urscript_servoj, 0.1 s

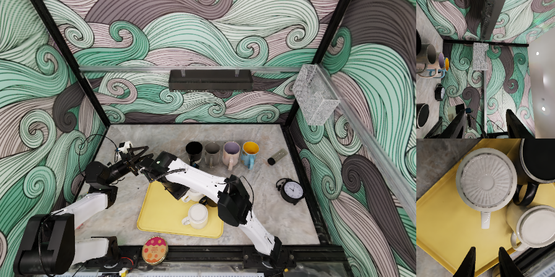R joints 63 128 123 -91 11 108, 217 45 145, 14 -16 -98, -71 -71 1, 27. L joints 1 73 25 63 55 -107, 317 168 284, 55 -82 15, -1 17 99, 48. Camera -133 -67 898, 65 0 -76, 0 -100 0
servoj([1.0958, 2.2274, 2.1553, -1.5833, 0.1867, 1.8838]) # right
rq_move(181) # right
servoj([0.0202, 1.2807, 0.4401, 1.1010, 0.9680, -1.8713]) # left
rq_move(126) # left

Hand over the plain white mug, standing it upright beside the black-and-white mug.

servoj([1.0954, 2.2214, 2.1096, -1.5098, 0.1856, 1.8921]) # right
rq_move(145) # right
rq_move(125) # left
